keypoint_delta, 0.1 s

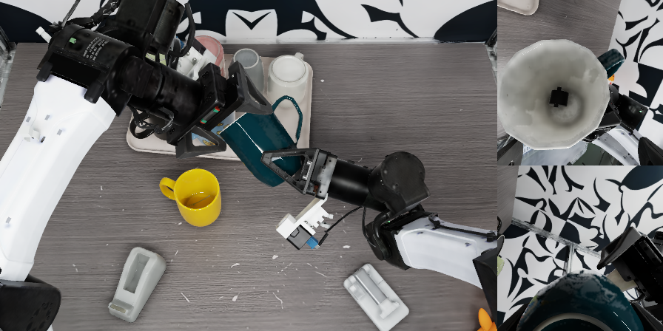R 34 619 321, -96 -11 27, -4 -87 -49, 79. L -9 548 334, 73 68 4, 67 -73 17, 94. Camera 860, 0 89 45, 100 0 0

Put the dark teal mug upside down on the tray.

R499510503519480527511507544 L461504496496510501490503495
